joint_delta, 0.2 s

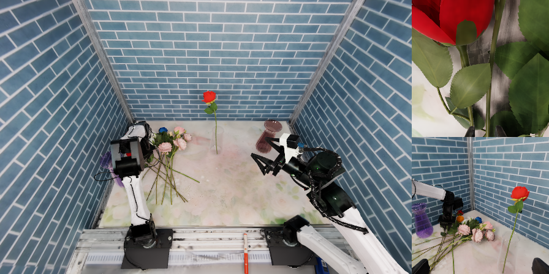R joints 24 36 48 -11 -24 0, 213 -137 400, 67 74 1, 74 -67 1, 92. L joints 11 129 100 -66 -9 -43, 403 407 36, -10 15 -98, 79 -59 -17, 17. Camera -145 73 876, 65 -2 -76, -1 -100 1

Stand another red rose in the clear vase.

R500500500500500500501 L502491489532499506499
